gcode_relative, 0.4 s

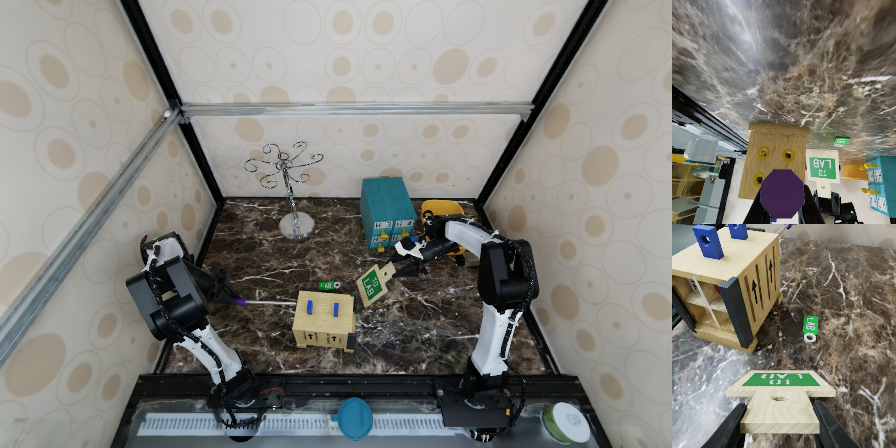R 315 -112 136, -23 87 -44, 97 25 -1, 44. L 219 365 118, -12 -64 -76, 99 -6 -10, 17. Camera -137 68 883, 65 0 -76, 0 -100 1

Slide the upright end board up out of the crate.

T1 G91 G1 X5.3 Y-24.0 Z-30.2 A-3.9 B-1.2 C0.2 S40.7
T2 G91 G1 X0.0 Y0.0 Z0.0 A0.0 B0.0 C0.0 S0.0
